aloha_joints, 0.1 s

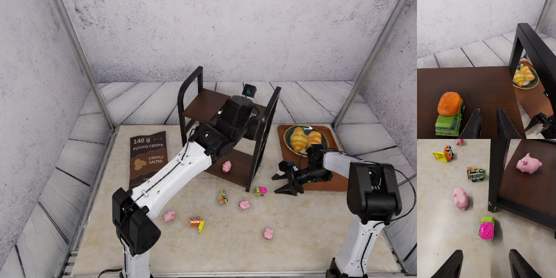R joints -2 114 72 -51 -55 -92, 353 -183 73, 2 81 -58, 100 -3 0, 53. L joints -45 105 113 -31 -16 -7, 418 -41 377, 83 -42 -37, -46 -89 -1, 16. Camera -147 86 893, 67 0 -74, -1 -100 0
[-0.787, 1.840, 1.972, -0.538, -0.281, -0.120, 0.18, -0.037, 1.988, 1.260, -0.881, -0.953, -1.601, 0.61]

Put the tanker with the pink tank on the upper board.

[-0.788, 1.844, 1.972, -0.541, -0.279, -0.120, 0.18, -0.034, 1.990, 1.258, -0.863, -0.959, -1.591, 0.60]
